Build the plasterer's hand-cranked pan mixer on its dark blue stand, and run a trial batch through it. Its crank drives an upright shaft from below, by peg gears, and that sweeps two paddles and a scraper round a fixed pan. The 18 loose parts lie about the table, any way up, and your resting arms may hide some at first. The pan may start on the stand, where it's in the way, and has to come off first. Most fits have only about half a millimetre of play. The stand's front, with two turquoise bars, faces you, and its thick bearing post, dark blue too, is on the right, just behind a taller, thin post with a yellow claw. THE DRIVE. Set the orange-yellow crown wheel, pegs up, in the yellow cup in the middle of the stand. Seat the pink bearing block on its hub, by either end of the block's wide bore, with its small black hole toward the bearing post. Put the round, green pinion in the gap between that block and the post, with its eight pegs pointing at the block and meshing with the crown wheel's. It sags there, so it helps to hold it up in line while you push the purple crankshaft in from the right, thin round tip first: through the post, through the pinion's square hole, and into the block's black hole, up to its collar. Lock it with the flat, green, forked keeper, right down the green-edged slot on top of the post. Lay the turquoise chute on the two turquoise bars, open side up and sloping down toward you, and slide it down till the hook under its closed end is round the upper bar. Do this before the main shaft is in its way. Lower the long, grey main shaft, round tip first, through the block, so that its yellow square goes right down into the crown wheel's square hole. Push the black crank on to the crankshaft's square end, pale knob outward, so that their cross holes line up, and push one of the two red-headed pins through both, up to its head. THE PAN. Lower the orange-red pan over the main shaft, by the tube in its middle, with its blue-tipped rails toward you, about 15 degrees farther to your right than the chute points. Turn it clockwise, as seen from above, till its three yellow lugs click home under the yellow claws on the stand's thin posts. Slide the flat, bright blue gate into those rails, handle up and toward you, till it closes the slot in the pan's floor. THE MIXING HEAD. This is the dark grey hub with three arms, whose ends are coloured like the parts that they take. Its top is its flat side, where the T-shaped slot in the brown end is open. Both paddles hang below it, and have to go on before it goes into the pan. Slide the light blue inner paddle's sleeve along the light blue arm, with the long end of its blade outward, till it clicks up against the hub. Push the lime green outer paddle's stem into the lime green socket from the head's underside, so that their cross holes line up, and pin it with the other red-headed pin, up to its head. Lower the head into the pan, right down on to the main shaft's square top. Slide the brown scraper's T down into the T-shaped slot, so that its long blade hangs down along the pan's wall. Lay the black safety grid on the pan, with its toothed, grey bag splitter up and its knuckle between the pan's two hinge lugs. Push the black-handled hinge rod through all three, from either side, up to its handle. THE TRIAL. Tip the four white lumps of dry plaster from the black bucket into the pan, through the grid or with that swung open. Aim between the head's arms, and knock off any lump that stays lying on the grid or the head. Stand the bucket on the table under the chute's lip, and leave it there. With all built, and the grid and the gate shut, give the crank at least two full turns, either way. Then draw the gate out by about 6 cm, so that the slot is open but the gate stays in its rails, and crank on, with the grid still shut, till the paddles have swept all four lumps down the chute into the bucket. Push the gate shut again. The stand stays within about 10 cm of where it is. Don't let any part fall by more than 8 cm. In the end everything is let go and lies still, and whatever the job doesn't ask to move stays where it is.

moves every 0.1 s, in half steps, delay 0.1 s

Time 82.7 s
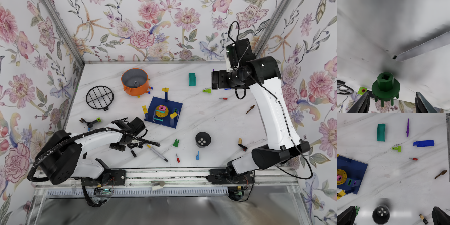C560 R561646370500585552600499501094 L435722339456585528476519405057

L501520522505502493500
L505512520505502495500
L508504515505502495500
L505504509
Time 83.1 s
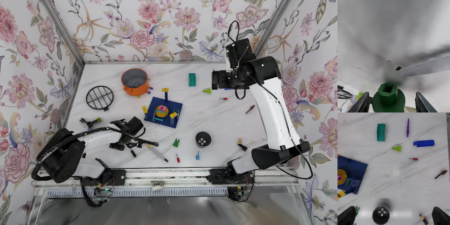C560 R561646370500585552600499501094 L434725341457585529476520405057

L503502508
L503502506
L503502506
hold
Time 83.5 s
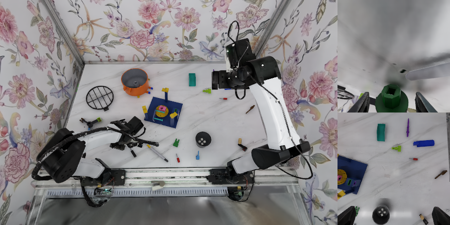C560 R561646370500585552600499501094 L435725342458585531475522406057

hold
hold
hold
L500500498500500500460
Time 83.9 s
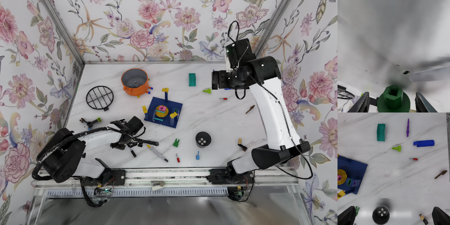C560 R561646370500585552600499501094 L435725343458585531476522406057

L500500498500500500460
L500500498500500500462
L500500500500500500464
L500500500500500500464
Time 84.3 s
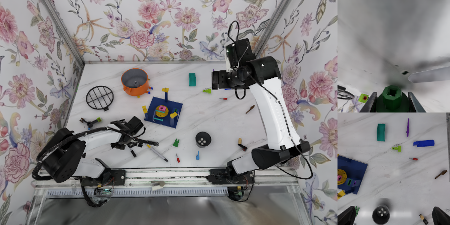C560 R561646370500585552600499501094 L435725342458585531476522406038

L500500500500500500463
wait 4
L500480500
L500462500
L509434509500500498490
L521412521499500496490
L548392540497502490490
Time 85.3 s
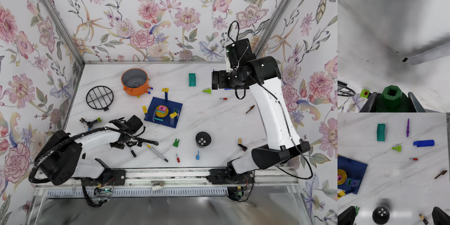C560 R561646370500585552600499501094 L435722342458585530476521405038

L565386546490502487490
L585392551482504482490
L597404550475506479490
L609422548473508477490
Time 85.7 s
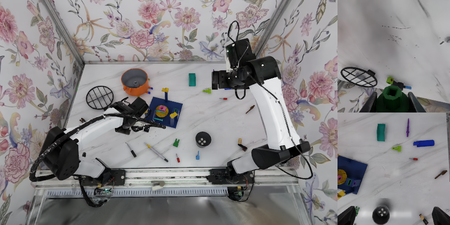C560 R561646370500585552600499501094 L448702355465588532477525406038

L619432547470508474490
L631450547468508470490
L639462546468510468490
L646484539465512466490
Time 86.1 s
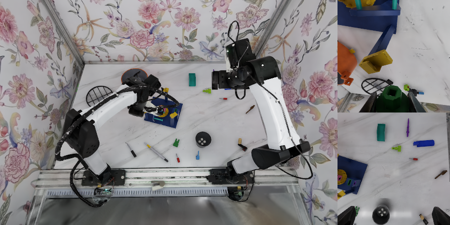C560 R561646370500585552600499501094 L467691368478595524477519404038

L652500534463512465490
L646522523463512463490
L641538514461512465490
L614548493462512469490
